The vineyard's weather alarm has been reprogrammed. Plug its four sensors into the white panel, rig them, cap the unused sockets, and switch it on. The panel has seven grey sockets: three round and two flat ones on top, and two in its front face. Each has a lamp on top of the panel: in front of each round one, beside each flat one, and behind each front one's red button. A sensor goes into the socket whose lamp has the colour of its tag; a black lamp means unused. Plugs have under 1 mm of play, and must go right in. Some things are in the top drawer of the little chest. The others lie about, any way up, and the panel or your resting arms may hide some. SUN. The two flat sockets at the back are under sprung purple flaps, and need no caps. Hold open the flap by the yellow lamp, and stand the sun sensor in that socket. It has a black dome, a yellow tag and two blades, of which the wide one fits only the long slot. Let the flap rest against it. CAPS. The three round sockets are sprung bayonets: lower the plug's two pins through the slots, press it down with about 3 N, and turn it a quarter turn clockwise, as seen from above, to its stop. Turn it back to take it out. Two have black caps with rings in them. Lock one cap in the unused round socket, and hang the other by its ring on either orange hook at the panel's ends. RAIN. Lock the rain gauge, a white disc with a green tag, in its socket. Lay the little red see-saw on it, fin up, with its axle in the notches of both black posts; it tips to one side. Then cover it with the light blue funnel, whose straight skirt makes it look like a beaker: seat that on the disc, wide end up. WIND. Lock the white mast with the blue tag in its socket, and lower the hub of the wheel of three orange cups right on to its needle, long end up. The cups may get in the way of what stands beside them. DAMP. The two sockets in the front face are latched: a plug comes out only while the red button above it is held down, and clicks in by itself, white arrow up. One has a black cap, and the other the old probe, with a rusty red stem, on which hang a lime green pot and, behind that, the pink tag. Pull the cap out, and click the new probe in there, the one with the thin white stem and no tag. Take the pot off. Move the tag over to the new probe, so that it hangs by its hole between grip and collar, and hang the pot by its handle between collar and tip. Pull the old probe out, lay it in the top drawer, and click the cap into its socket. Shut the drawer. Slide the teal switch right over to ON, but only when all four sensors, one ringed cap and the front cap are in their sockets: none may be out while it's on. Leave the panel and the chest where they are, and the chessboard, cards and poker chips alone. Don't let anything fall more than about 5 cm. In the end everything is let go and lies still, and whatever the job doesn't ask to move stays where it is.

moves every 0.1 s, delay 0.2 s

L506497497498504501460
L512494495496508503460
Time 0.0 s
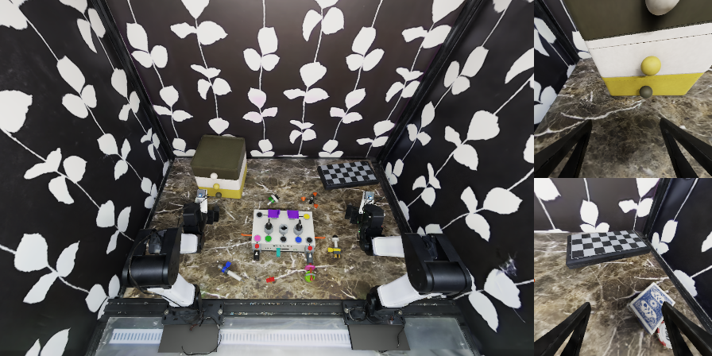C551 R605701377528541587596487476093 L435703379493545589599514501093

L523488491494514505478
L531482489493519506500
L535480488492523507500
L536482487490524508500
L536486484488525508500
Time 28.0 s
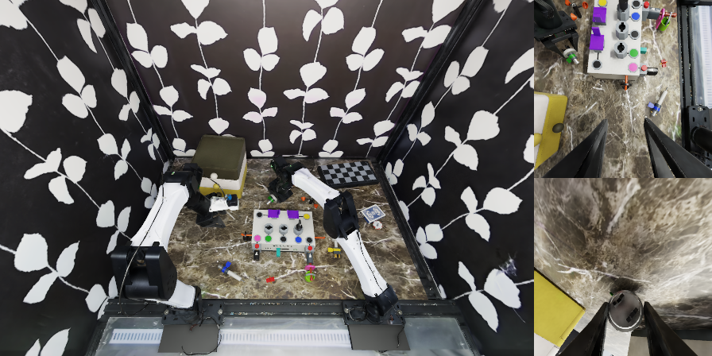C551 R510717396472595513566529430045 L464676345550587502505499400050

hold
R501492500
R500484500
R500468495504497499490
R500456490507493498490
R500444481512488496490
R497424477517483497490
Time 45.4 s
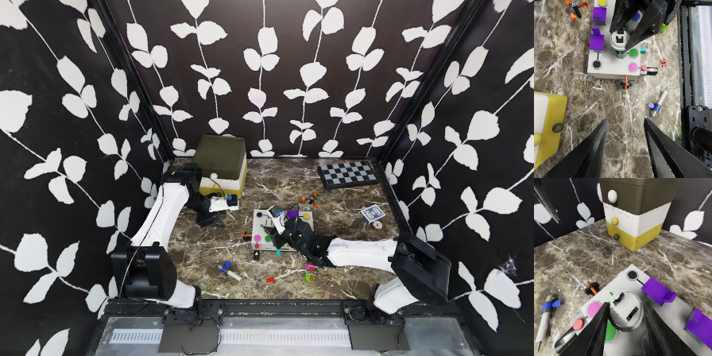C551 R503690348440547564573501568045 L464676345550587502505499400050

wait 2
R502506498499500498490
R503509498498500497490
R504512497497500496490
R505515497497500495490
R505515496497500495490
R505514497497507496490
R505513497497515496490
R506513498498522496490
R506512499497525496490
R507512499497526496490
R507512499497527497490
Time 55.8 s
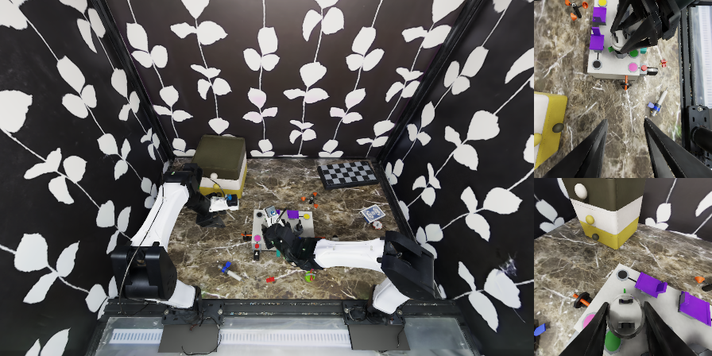C551 R503691350466550579591496541045 L464676345550587502505499400050

R506509497497524500490
R506509497497524500490
R506508497497524501490
R508508497497523501490
R510508496497521501490
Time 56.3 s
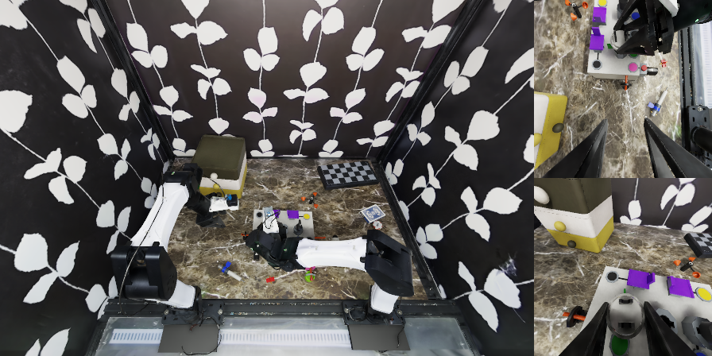C551 R503691350492550586599495512045 L464676345550587502505499400050

R510508496498519502490
R509508496498518502490
R506508496497516501490
R503508497497515501490
R500500500500500500490
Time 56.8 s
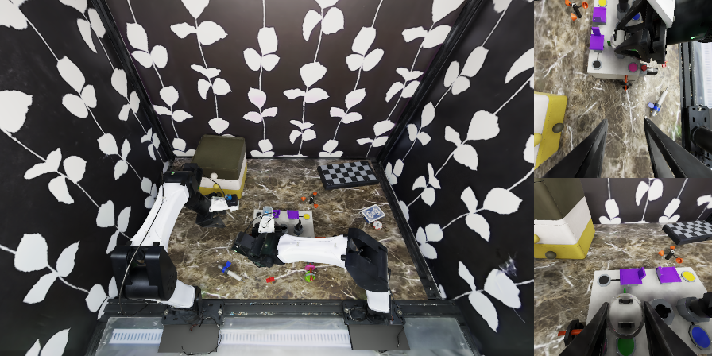C551 R504691350512550586599495488045 L464676345550587502505499400050

R500500500500500500490
hold
hold
hold
R500501500499500501518
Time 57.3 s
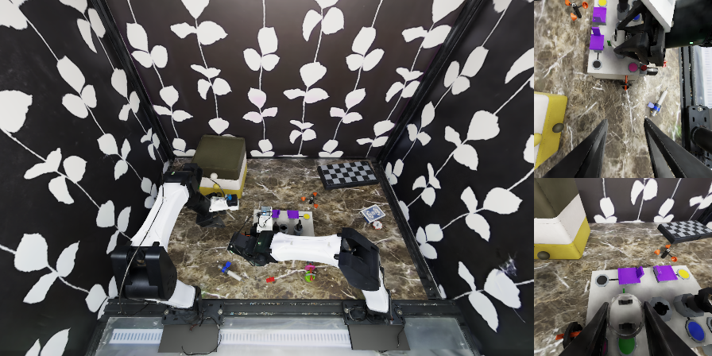C551 R504691350517550585599492485045 L464676345550587502505499400050

R500500500499500501518
R500500500499500500513
R503498501
R504498501
R504499501501501497500
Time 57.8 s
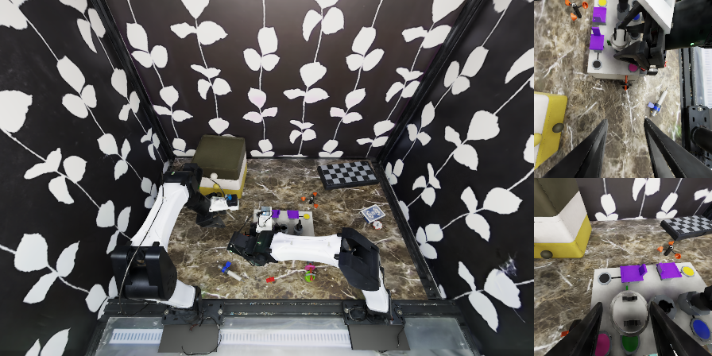C551 R503691349515553584599495485061 L464676345550587502505499400050

R505495494501501497500
R506491486501502496500
R501484476501501497500
R496478469502500498500
R500476471500500498470
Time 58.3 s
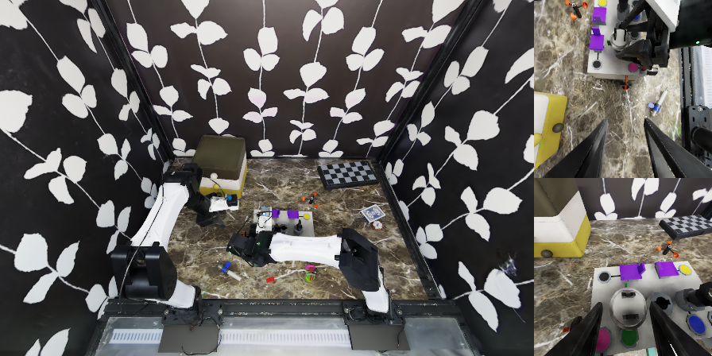C551 R503690347516553583599495485061 L464676345550587502505499400050

R508477475497501497470
R522478490489501498514
R531478501482501499530
R536475506476499501516
R538469509474499503500
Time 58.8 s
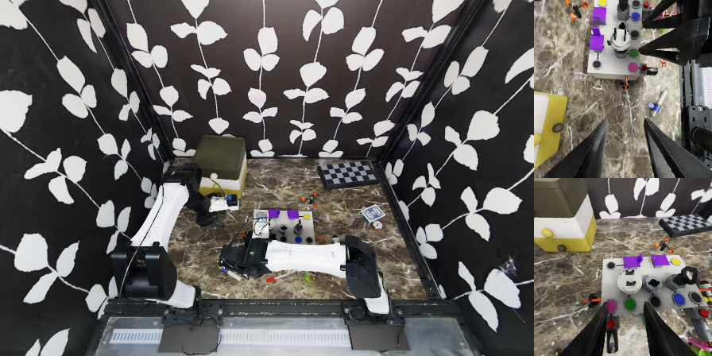C551 R501683337514557581599495487053 L464676345550587502505499400050

R535472507472497504500
R531479503471494504500
R531490500470493503500
R531495499469492503500
R530500498470492504470
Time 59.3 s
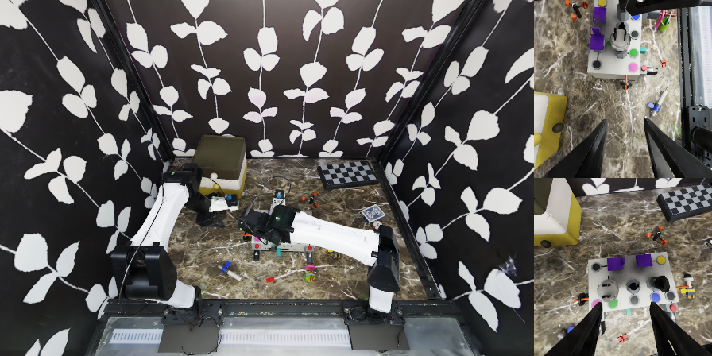C551 R513675343512580559599496485062 L464676345550587502505499400050

R529502497470492505470
R526505495472492506483
R522504494475492506500
R517504493479492506500
R509501492485493505500
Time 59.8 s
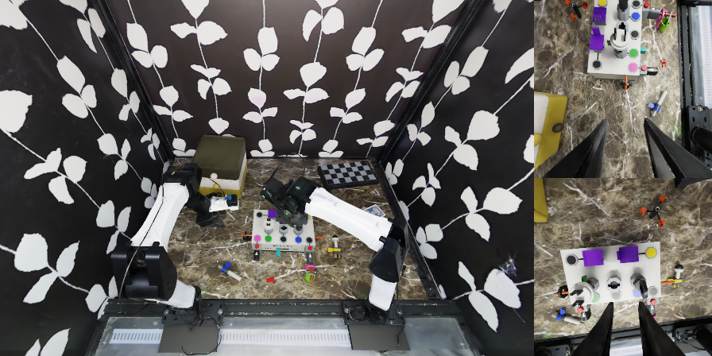C551 R525678347508596528599495488032 L464676345550587502505499400050

R507502494488494504500
R506502495489495504500
R508504497489496503500
R509505499490497502500
R508506499490496502500
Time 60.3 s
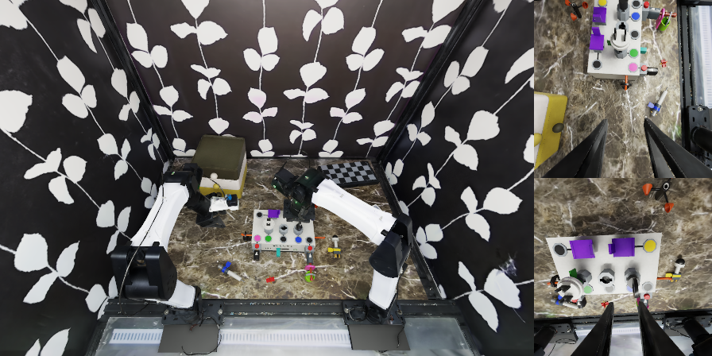C551 R529679346503599512600498493031 L464676345550587502505499400050

R508505498490496502500
R508504498491496502500
R506502497493497502500
R504501496495497502500
R502500496496498501500
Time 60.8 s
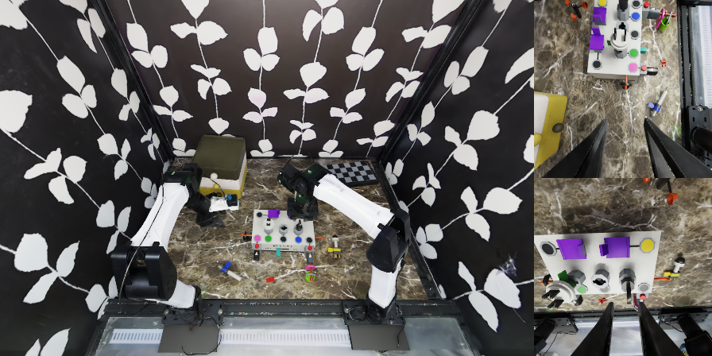C551 R532681348501600503600499494031 L464676345550587502505499400050

R502500497497498501500
R502500497497498501500
R502499498497499501500
R503499498
R502499499
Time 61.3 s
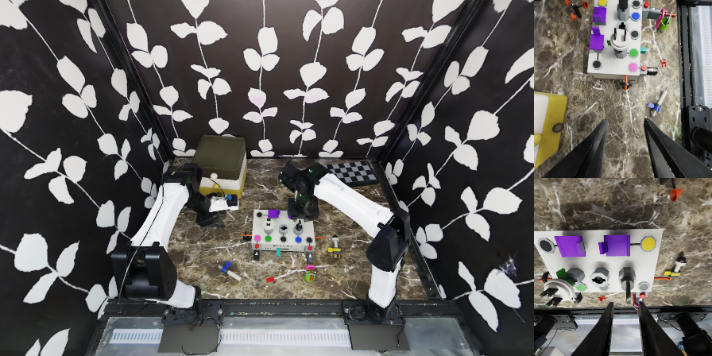C551 R532682347500600500600500496031 L464676345550587502505499400050

hold
hold
hold
hold
hold
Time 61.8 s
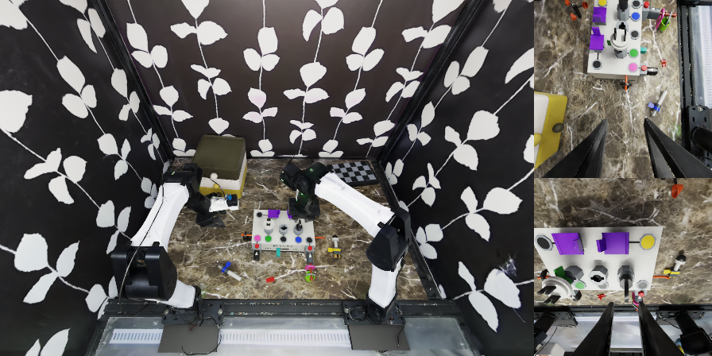C551 R532681347500600498600500496031 L464676345550587502505499400050

R498507502502499500500
R497513503503499500500
R496516504503499501500
R498517503
R498513503503499500500
R499511501503499500500
R500509501503499500500
R501508501
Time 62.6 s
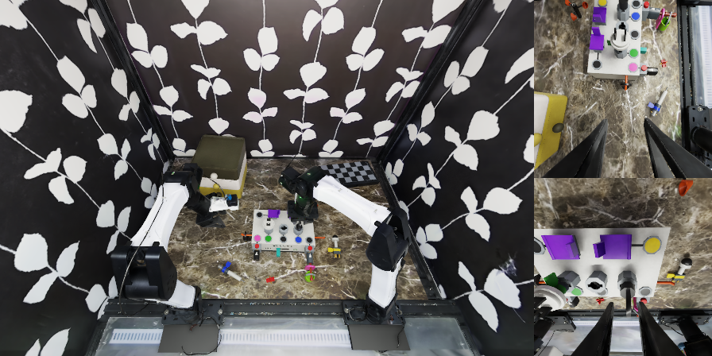C551 R532687347500600498600500497031 L464676345550587502505499400050

R502506500
R502506499502500499500
R503504498
R502501499
R502501500
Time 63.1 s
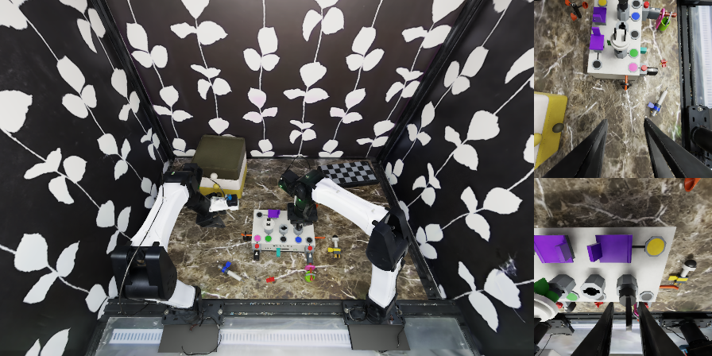C551 R532690347500600498600500497031 L464676345550587502505499400050

R502500500
R502500500
R502499499
R501497500
R500495500502500501468
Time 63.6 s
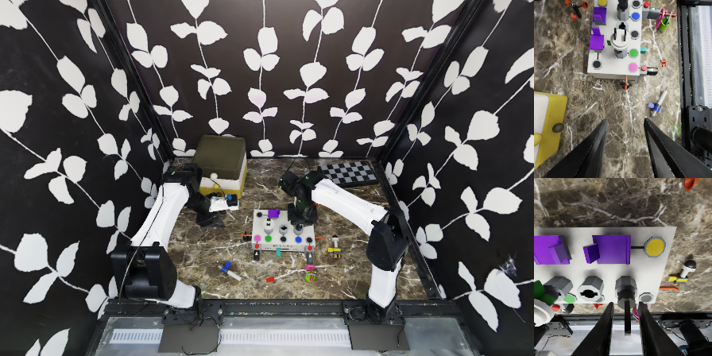C551 R533691347501600498600499497031 L464676345550587502505499400050

R499495500502500501468
R499497499501500501488
R499497499501500500495
R499497499500500501495
R499497499500500501495
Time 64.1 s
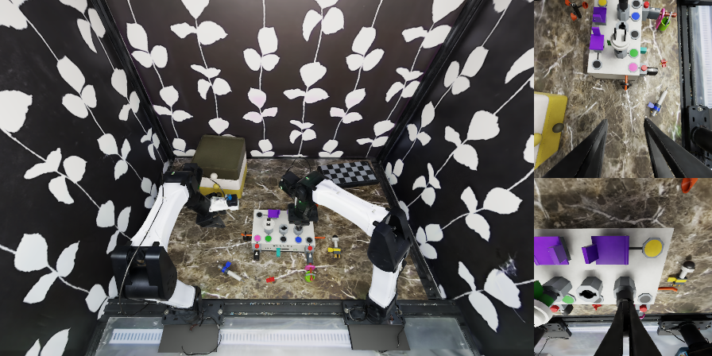C551 R533691347501600499600499497005 L464676345550587502505499400050

R499497499
R499497499
R499497499
R499497499
R499497499
R499497499
R499497499
R499498500
R500498500500477500495
R500499500501454500495
R500501500501435500495
R500502500501425500495
R500504500501419499495
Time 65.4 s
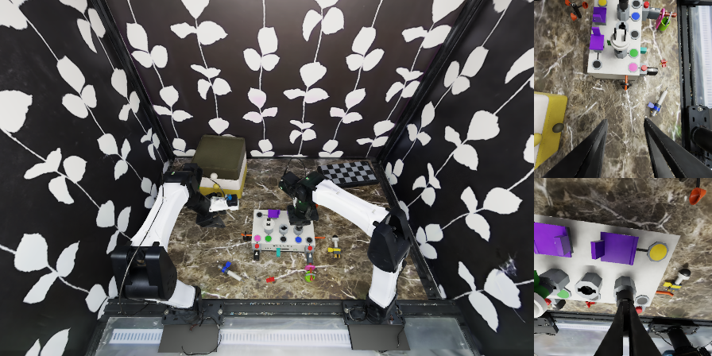C551 R533691347501600500598499518005 L464676345550587502505499400050

R500505500501417499495
R500507500501415498495
R501508501501415498495
R501508501500437498495
R501510501500460498495
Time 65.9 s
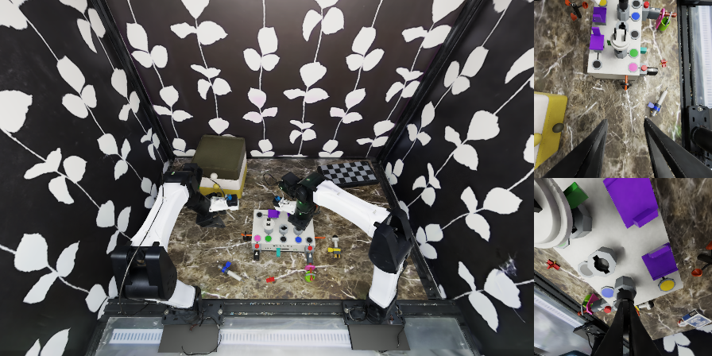C551 R533691347500600501545499589005 L464676345550587502505499400050

R501512502500479499495
R501514502499488499495
R500500500500500500495
R500500500500500500495
hold
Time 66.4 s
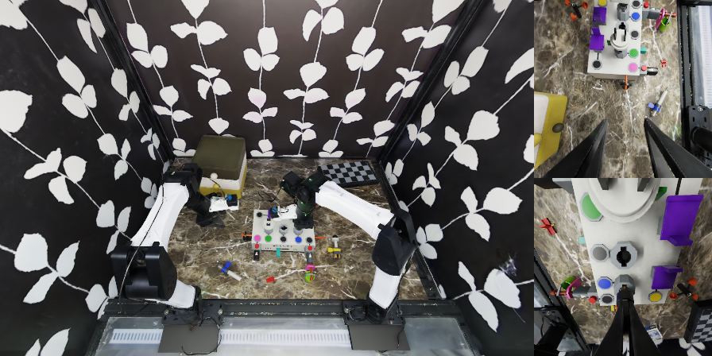C551 R533689347498600504505497600005 L464676345550587502505499400050

R500503500
R500508501
R500511501497500498495
R499511501497500498495
R500511501497500498495
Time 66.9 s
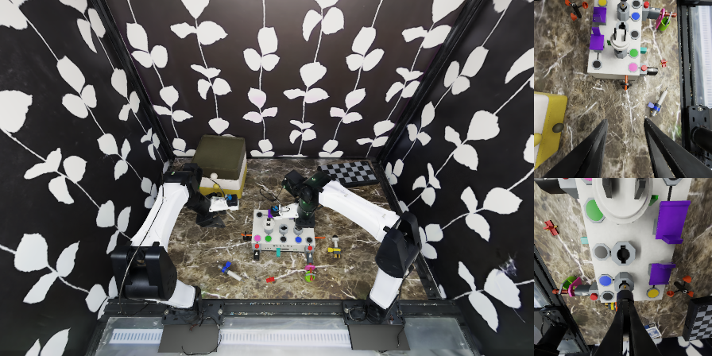C551 R533687347496600506505495600006 L464676345550587502505499400050

R500510501498500498495
R500507501
R500503501
hold
hold
hold
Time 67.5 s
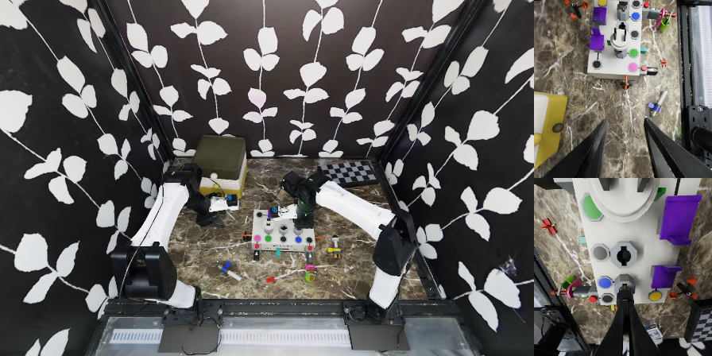C551 R533689347498600504505496600006 L464676345550587502505499400050

R501494498499500499495
R503487496498500498495
R502479498499500499495
R500475500500500500495
R501483499
R503492497
R504499495
R504500496
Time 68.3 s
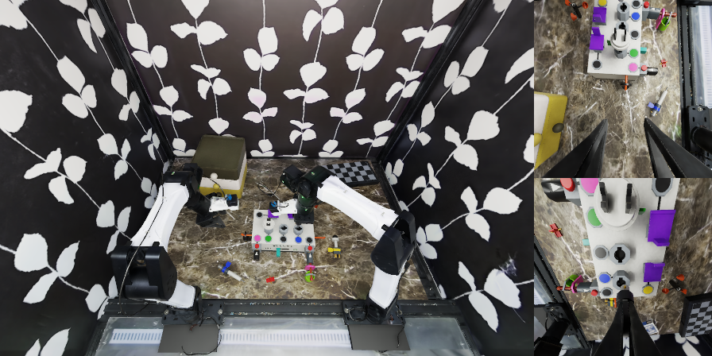C551 R532682348497600505505495600006 L464676345550587502505499400050

R492499499
R480498501498499498495
R472499501498498498495
R473501498498498498495
R481501495498500498495
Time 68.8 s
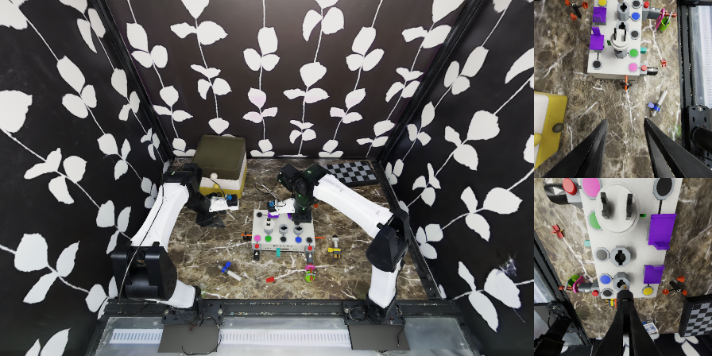C551 R528682349498600504504496600006 L464676345550587502505499400050

R487499495498501498495
R489498496
R491499496
R493500496
R496502496
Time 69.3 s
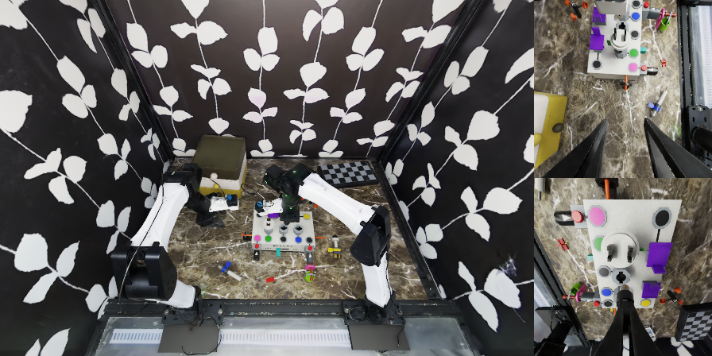C551 R520683349499600502502498600006 L464676345550587502505499400050

R497505497499500499495
R498507497
R498508498
R498507498
R498506498
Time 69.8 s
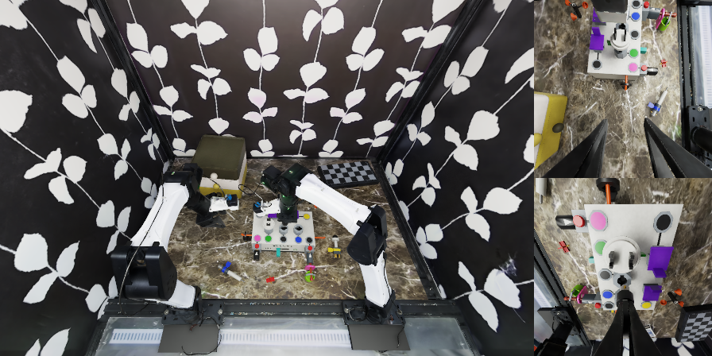C551 R519684348500600502503498600006 L464676345550587502505499400050

R498505497
R499505497
R499505497
R499504498
R499502499
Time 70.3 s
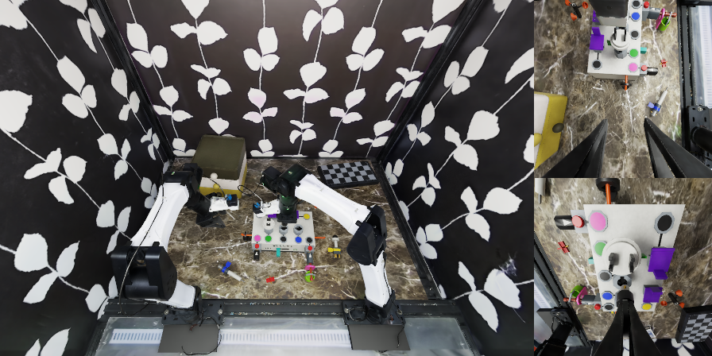C551 R519685348500600502502498600006 L464676345550587502505499400050

hold
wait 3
R500501499
R499503499
R500503499
R500503498
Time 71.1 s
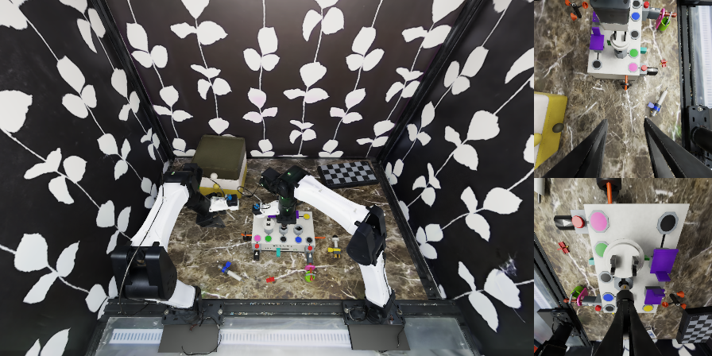C551 R518686348501600501503499600006 L464676345550587502505499400050

hold
hold
R499496500
R500495500
R500496500
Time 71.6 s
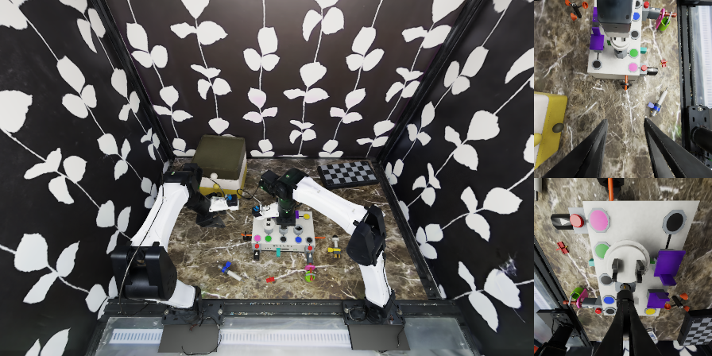C551 R518688347501600500502500600006 L464676345550587502505499400050

R500495500
R500496500
R500496500
R500496500
R500496500
R500496500
R500496500
R500496500
R500496501
R500498500
hold
R500502501
R499505501
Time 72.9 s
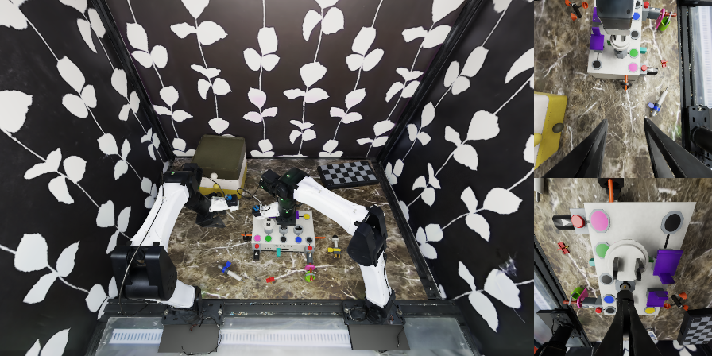C551 R518687347501600501503499600006 L464676345550587502505499400050

R499506501
R500509501
R500511500
R500509500
R500509501
R500509501
R500508501
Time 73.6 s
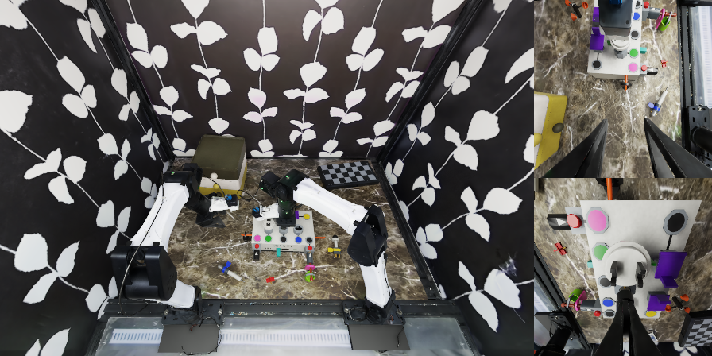C551 R518689347501600501503499600006 L464676345550587502505499400050

R501509500499500499495
R501513500
R502514499
R502513499
R502511499
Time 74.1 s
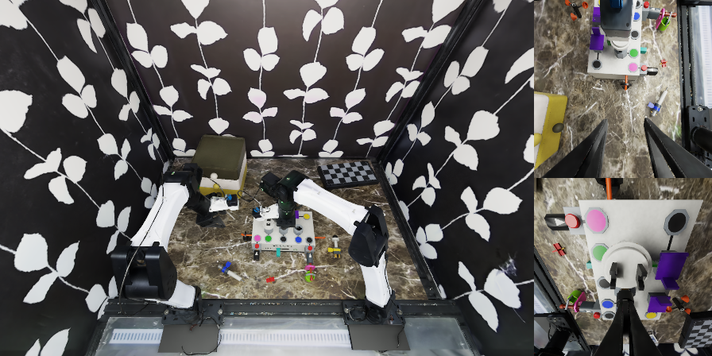C551 R518690347500600502503498600006 L464676345550587502505499400050

R502509499498500498495
R502509499498500498495
R502509499498500498495
R502509499498500497495
R502509499498500497495
R502509499498500498495
R502509499498500498495
R502509499498500498495
R502507499498500498495
R502506499498500498495
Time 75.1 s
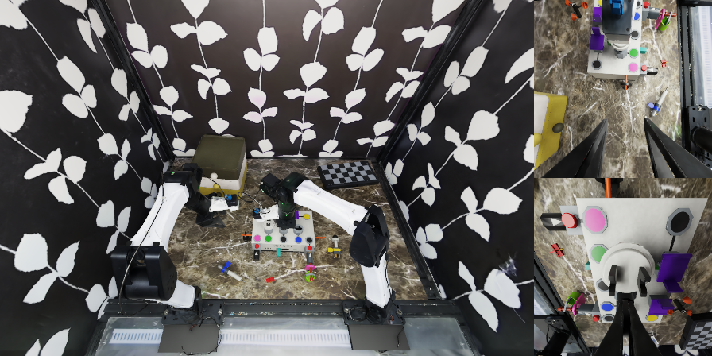C551 R518692347500600502503498600006 L464676345550587502505499400050

R502505499
R502505499
R502505499498522498495
R502505499498544498495
R502504499498563498495
R501503499498573498495
R501503498498577499495
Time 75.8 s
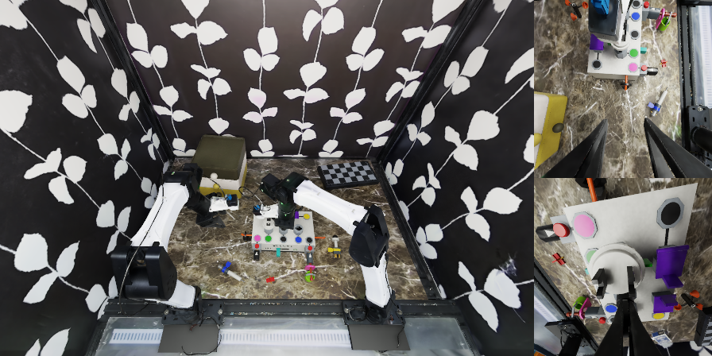C551 R518692347500600502524498597006 L464676345550587502505499400050

R501503498498580499495
R501502498498581499495
R501501498498581499495
R500501497498564499495
R500500497498546500495
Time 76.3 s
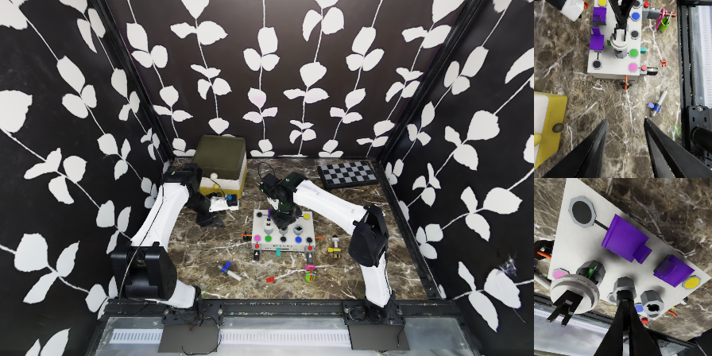C551 R518692347502600501591498541006 L464676345550587502505499400050

R500500497498532500495
R500500497498525500495
R499500497498521500495
R499499497498519500495
R500500500500500500495
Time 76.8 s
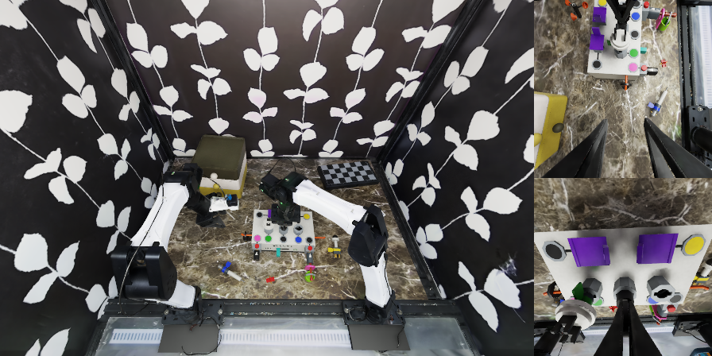C551 R518692347502600501600498492006 L464676345550587502505499400050

R500500500500500500495
hold
hold
hold
R500500500500501500518
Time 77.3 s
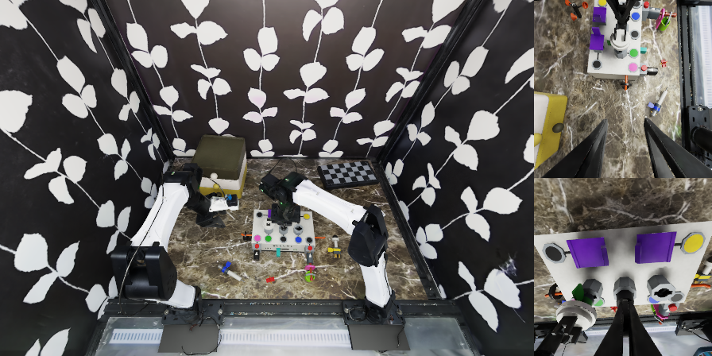C551 R518692347502600501600498490005 L464676345550587502505499400050

R500500500500501500518
R500500500500501500514
hold
hold
hold
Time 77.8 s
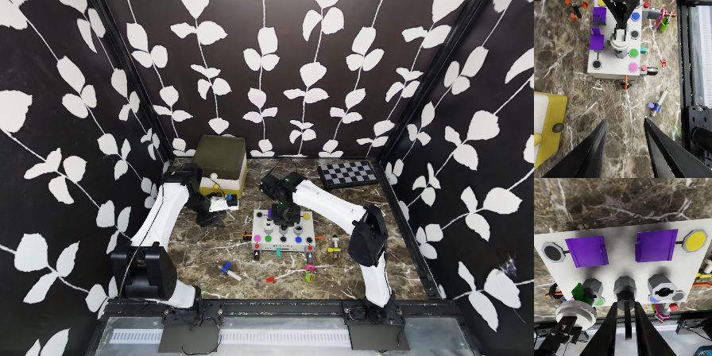C551 R518692347502600500599498489022 L464676345550587502505499400050

R502492498499500499500
R505484496498500498500
R502472498500500499500
R499459501502499501500
R499458504504496503514
R502465504504492503514
R507480504504485502494
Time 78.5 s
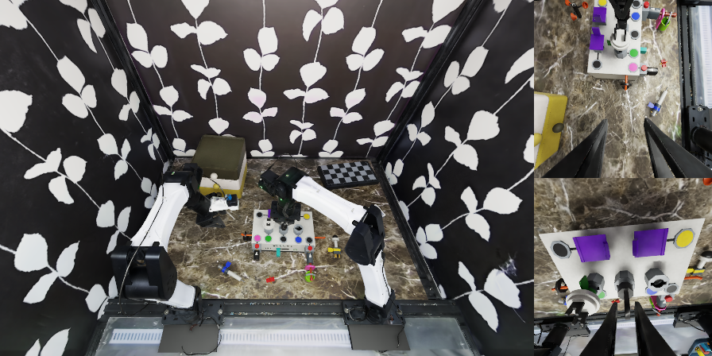C551 R518686347502600499599498489025 L464676345550587502505499400050

R508486507506479504487
R506488510508475506493
R506484513511473509500
R502478517513473513513
R500475518514472514513
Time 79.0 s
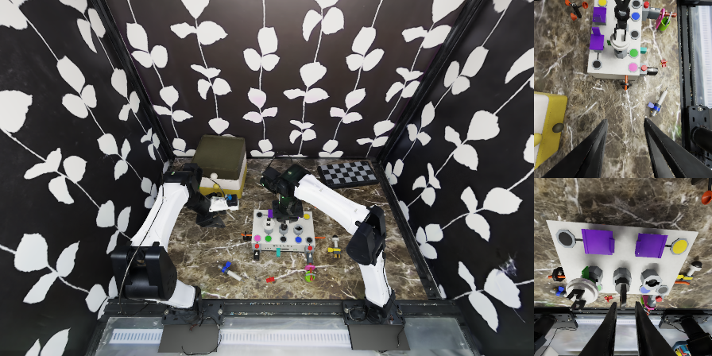C551 R520685347502600499600498507023 L464676345550587502505499400050

R499476519514472514507
R498478518514471513500
R498479517514471513500
R497479517514471513500
R498479517514471513500
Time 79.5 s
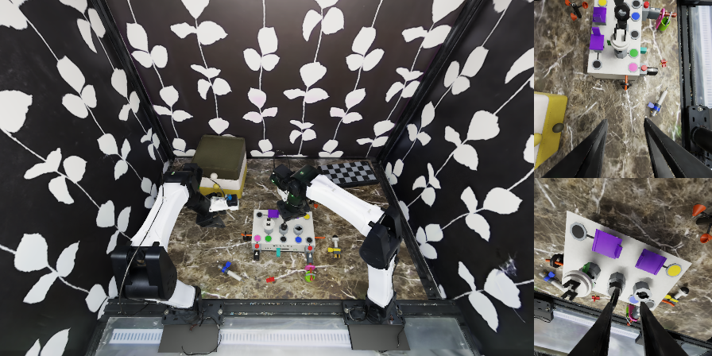C551 R523684350493600505593505537035 L464676345550587502505499400050

R498478518514471513500
R498478517514470513500
R497478516514470514500
R497479515515470514500
R497479515515470514500
